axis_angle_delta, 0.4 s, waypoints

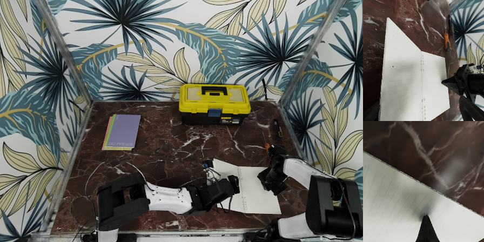R 208 -339 15, 1 -4 -100, -87 -49 1, 0. L 202 -146 100, 59 -58 -55, -5 -72 70, 95. Camera -116 48 897, 62 -2 -78, -1 -100 1

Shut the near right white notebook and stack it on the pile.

right position: -0.4 0.5 -0.8; rotation: 0.91 0.32 0.26 1.5
left position: 1.2 -0.6 -0.9; rotation: 0.16 -0.28 0.95 3.6; gripper: 3.4
